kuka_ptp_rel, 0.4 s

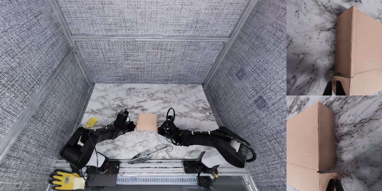R joints 48 85 26 12 7 62, 244 -67 37, 56 41 -72, -11 -82 -56, 4. L joints -26 83 25 7 16 -36, 267 125 34, 44 -51 -74, -6 -84 54, 7. Camera -129 60 881, 64 -1 -77, 0 -100 1

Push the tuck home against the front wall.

R: PTP_REL {A1 1.63, A2 1.88, A3 3.50, A4 -2.85, A5 1.68, A6 -0.04}
R: GRIP(3.4)
L: PTP_REL {A1 -3.01, A2 0.48, A3 1.73, A4 -1.77, A5 -2.59, A6 -0.12}
L: GRIP(6.4)
